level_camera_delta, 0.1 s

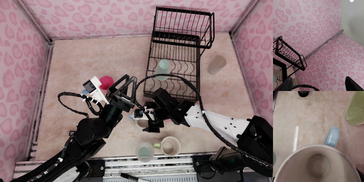R 31 786 175, -63 78 -6, -8 1 100, 90. L -25 476 234, 48 -33 81, 30 -81 -51, 79. Camera 860, -1 93 38, 100 1 0

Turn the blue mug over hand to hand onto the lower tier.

R501502499500501499500 L500500500500500500500
